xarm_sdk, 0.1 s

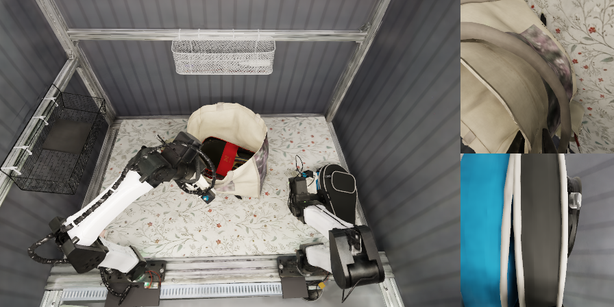R 236 -425 95, 37 -85 -38, -21 -47 86, 11. L 247 65 284, 43 -32 -84, -44 74 -51, 14. Camera -161 -16 970, 57 -3 -82, -3 -100 1
right.set_servo_cartesian([235.5, -425.3, 95.1, 113.8, -20.5, 14.6])
right.set_gripper_position(100)
left.set_servo_cartesian([246.8, 65.0, 284.1, -148.7, 10.3, -143.0])
left.set_gripper_position(125)

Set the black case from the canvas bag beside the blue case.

right.set_servo_cartesian([235.5, -426.1, 97.3, 113.5, -20.4, 14.6])
right.set_gripper_position(0)
left.set_servo_cartesian([246.9, 65.0, 284.2, -148.7, 10.3, -143.0])
left.set_gripper_position(0)
